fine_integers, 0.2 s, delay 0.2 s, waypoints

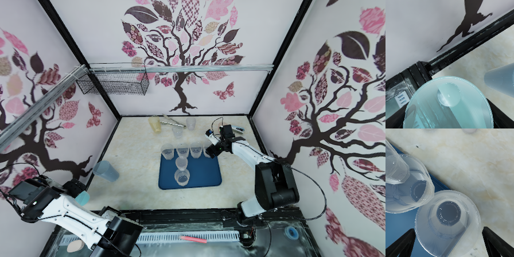R 360 -189 99, 41 37 -84, 66 -75 -1, 89. L 90 482 185, 31 48 -82, 83 -55 -1, 78. Camera -61 -59 800, 64 -1 -77, -2 -100 0
35989,-18887,9915,-26437,-9864,-7837,8926,8983,48231,18503,-24214,-12965,-7574,7769

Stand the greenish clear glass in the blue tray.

38319,-17314,14396,-26394,-9806,-7979,9038,11787,42087,24603,-27011,-8639,-8449,5380
